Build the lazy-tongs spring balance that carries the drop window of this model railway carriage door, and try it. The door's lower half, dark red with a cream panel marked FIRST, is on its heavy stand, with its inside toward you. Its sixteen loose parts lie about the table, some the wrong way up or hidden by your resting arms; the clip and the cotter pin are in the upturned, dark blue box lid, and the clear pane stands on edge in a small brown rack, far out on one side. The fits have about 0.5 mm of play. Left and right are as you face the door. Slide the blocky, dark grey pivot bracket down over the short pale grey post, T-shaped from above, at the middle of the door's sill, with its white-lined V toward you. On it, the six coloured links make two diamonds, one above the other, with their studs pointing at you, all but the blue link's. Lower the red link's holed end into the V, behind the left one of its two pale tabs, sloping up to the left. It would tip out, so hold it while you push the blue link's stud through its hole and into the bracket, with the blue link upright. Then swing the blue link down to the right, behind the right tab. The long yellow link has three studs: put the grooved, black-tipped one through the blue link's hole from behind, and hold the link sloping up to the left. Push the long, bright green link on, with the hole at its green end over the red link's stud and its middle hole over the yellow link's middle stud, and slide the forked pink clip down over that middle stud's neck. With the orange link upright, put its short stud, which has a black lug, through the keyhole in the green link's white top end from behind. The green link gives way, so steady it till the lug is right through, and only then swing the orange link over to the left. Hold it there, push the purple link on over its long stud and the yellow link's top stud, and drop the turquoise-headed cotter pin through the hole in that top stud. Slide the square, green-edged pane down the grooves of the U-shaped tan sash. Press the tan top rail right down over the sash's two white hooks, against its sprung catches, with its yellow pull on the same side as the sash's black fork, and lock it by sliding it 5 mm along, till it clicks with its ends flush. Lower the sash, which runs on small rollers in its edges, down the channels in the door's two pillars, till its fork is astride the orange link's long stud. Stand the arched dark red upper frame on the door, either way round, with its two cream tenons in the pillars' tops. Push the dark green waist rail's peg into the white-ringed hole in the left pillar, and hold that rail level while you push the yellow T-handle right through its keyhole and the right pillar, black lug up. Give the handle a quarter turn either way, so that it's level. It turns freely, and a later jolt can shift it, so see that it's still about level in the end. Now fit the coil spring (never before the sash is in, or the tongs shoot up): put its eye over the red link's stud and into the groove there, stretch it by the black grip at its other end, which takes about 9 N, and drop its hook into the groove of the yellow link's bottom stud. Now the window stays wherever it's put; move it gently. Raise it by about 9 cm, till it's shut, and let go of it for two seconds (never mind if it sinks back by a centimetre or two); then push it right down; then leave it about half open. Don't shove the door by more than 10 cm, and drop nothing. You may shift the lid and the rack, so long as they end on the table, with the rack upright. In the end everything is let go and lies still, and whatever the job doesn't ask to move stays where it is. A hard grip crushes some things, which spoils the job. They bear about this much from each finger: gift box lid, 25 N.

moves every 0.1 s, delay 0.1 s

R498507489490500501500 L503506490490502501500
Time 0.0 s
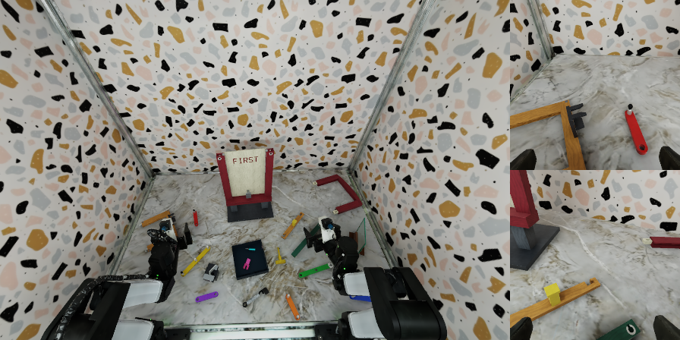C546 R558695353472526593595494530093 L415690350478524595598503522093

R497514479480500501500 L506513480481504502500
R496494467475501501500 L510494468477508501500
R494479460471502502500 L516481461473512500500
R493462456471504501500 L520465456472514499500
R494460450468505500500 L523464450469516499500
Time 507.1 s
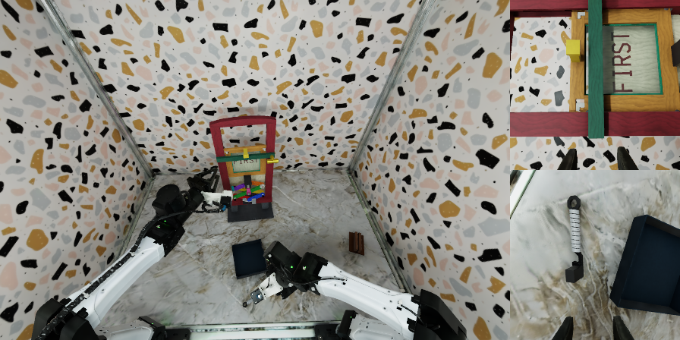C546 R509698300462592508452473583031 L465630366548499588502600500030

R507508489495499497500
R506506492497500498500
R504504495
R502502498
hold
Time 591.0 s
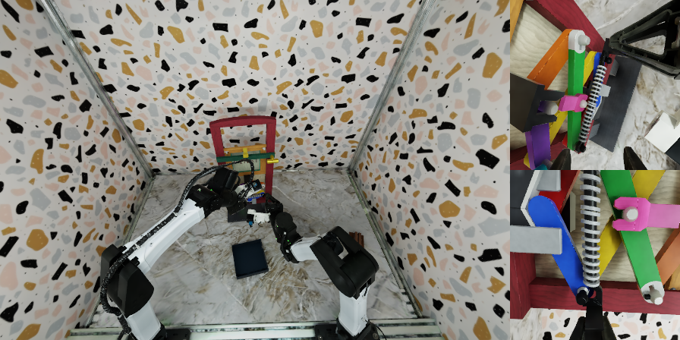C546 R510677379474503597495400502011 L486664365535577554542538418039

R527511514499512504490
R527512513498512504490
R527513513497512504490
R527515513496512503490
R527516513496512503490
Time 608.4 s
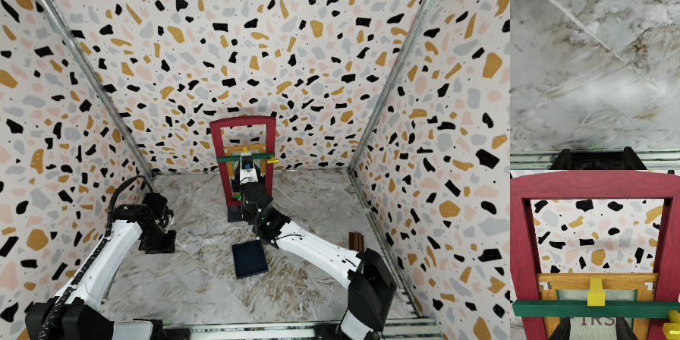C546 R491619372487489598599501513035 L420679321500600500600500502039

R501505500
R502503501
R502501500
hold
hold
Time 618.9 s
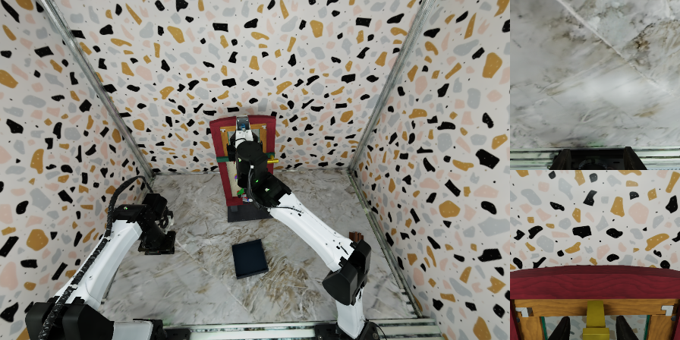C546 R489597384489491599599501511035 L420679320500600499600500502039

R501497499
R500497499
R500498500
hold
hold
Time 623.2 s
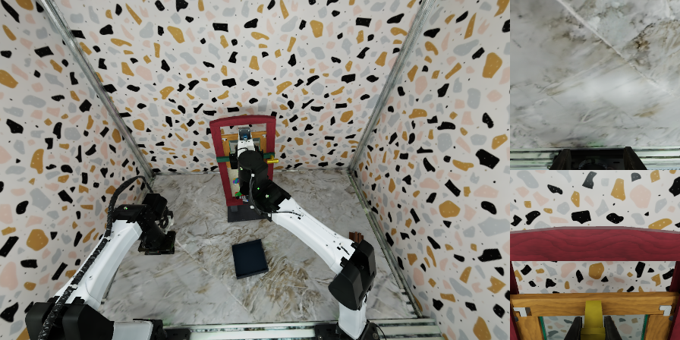C546 R490607384488494599599501512017 L420679320500600499600500502039

R495530502
R495531502
R495531502
R495531502499500497490
R495529502498500497490
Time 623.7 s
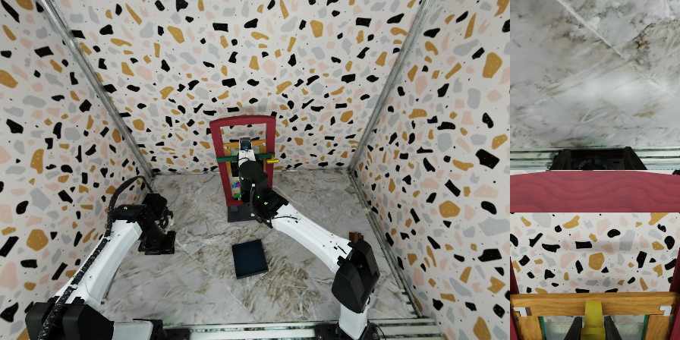C546 R490616384488494599599501512017 L420679320500600499600500502039

R495528502498500496490
R495525503498500496490
R495525503497500495490
R494527503496500494490
R494530503495500494490
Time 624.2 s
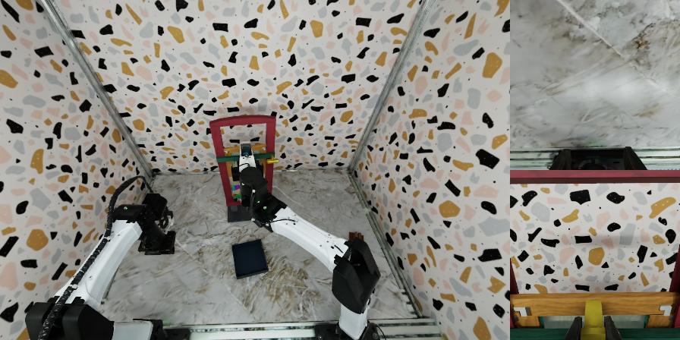C546 R490620384488493599599501512017 L420679320500600499600500502039

R494532503495500493490
R494535504494500492490
R493537504493500492490
R493539504492500491490
R493541504491501491490
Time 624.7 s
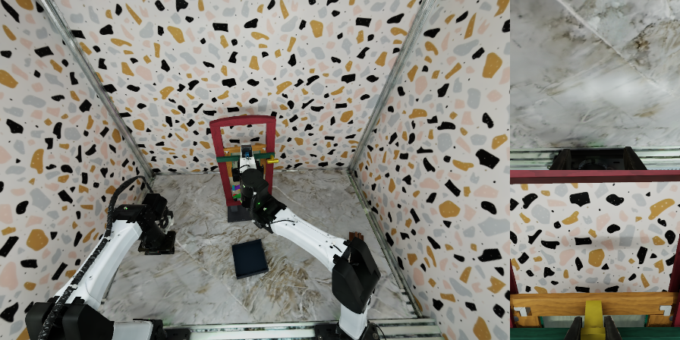C546 R490620384488491599599502512017 L420679320500600499600500502039

R493543504491501490490
R493545505490501490490
R493547505490501490490
R493548505489501489490
R493549505489501489490
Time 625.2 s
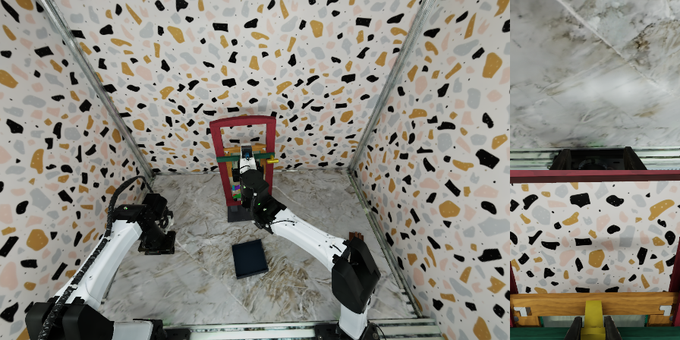C546 R490620383488490599599502512017 L420679320500600499600500502039

R493548505489501489490
R493548505488501489490
R493548505488501489490
R493548505488501489490
R493547505489501490490
R493546505489501490490
R493546505489501490490
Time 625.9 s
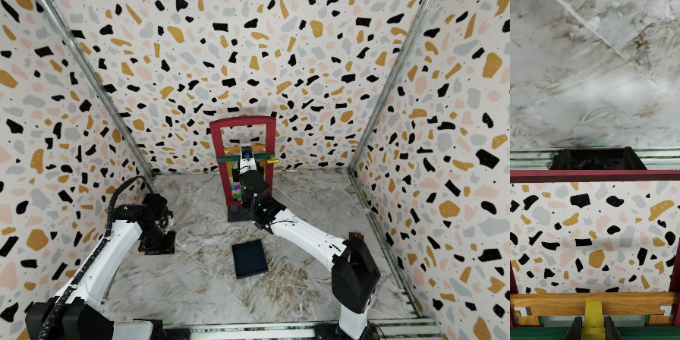C546 R490620383488489599599502512017 L420679320500600499600500502039

R493546505489501490490
R493546505489501490490
R493546505489501490490
R493546505489501490490
R493546505488501490490
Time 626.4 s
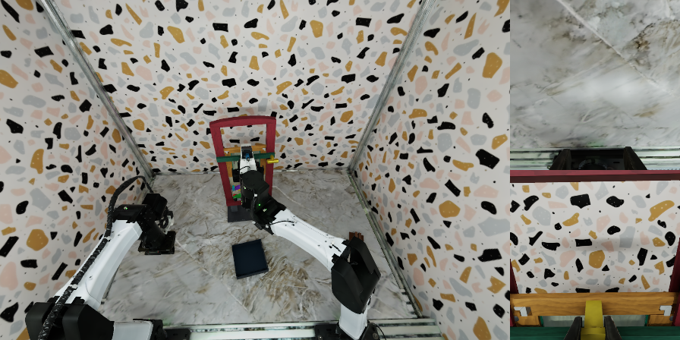C546 R490621383488489599599502512017 L420679320500600499600500502039

R493546505488501490490
R493545505488501490490
R493543505489501490490
R494540505490501491490
R494534504491501492490
R495528504492501493490
R496522503493502494490
R497515502495502495490
R497508502496502497490
R498502501497502498490
R498497501498502499490
R499490500500502500490
R499485500
R500480499
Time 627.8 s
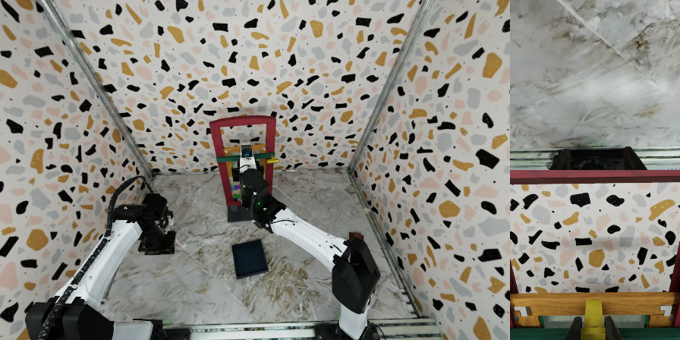C546 R490620384488491599599501512018 L420679320500600499600500502039

R499475499
R500472499
R500471499503502501490
R499472499503502501490
R499477500503502501490
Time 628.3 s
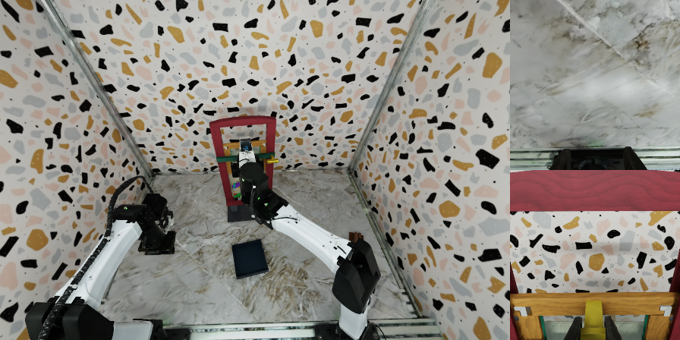C546 R490614384488493599599501512018 L420679320500600499600500502039

R499480500503502501490
R499486500503502501490
R498489501503502501490
R498489501503502501490
R499489500503502501490
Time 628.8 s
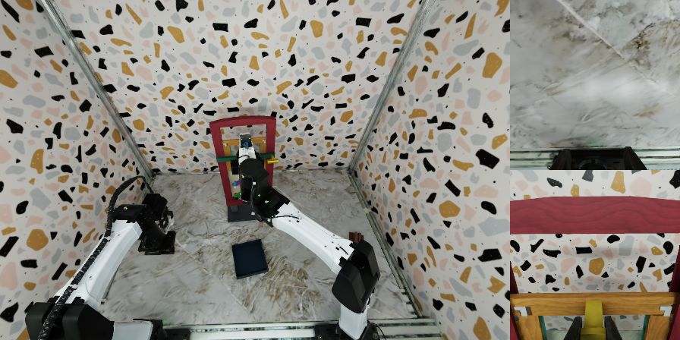C546 R490611383488492599599501512018 L420679320500600499600500502039

R499489500503502501490
R499489500503502501490
R499490500503502501490
R500493500
R501495500
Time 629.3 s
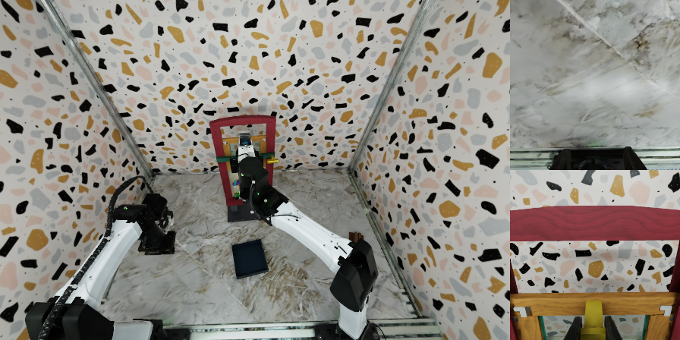C546 R490610384489491599599501511018 L420679320500600499600500502039

R501497500
R501498499
hold
hold
hold
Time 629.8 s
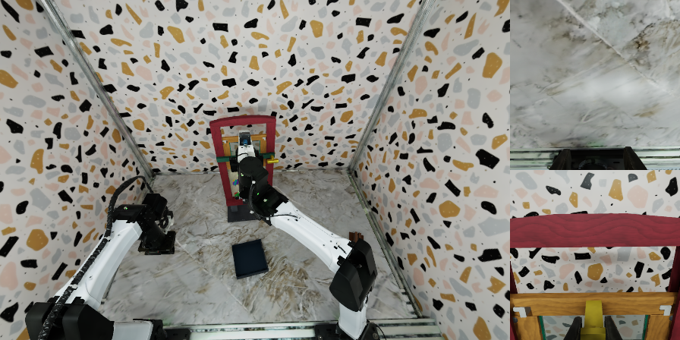C546 R490609384490490599599501510018 L420679320500600499600500502039

hold
hold
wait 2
R501501500499500500519
R501501500499500500519
R500501500499499500515
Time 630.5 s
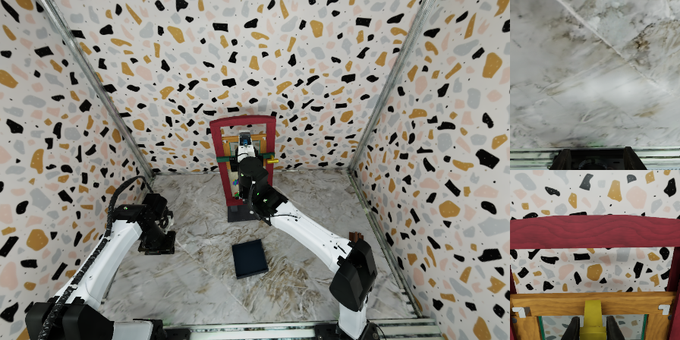C546 R491609384491489599600502509028 L420679320500600499600500502039

R498501500
R498501500
R497501500
R498501500
R498501500
R498501499
R498500499
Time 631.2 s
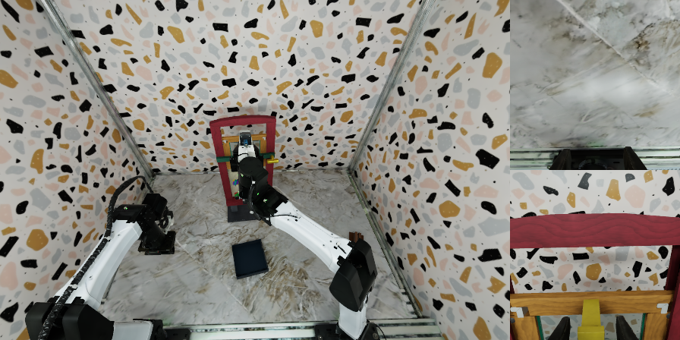C546 R491609384491490599600502509035 L420679320500600499600500502039

hold
hold
R501498499
R501498499
R501498499
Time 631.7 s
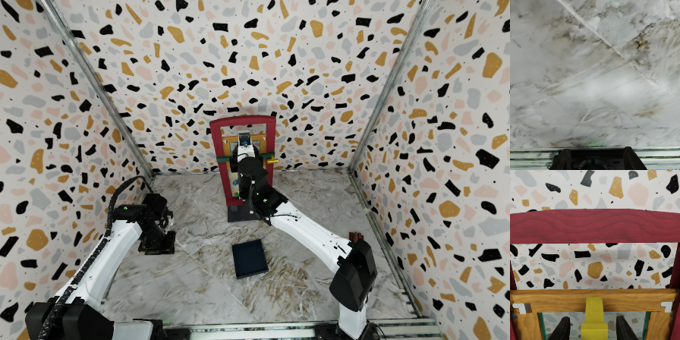C546 R490609384490491599599501510035 L420679320500600499600500502039

R501498499
R501498499
R501498500
R501498500
R501498500
R501498499
R501498499
R501498499
R501498500
R501498500
R501498499
R500498499
hold
R501498500
R501498500
hold
R500498496
R499499493
R500500487
R500502481499500499500
R500507473
R501510469
R504512465499502499500
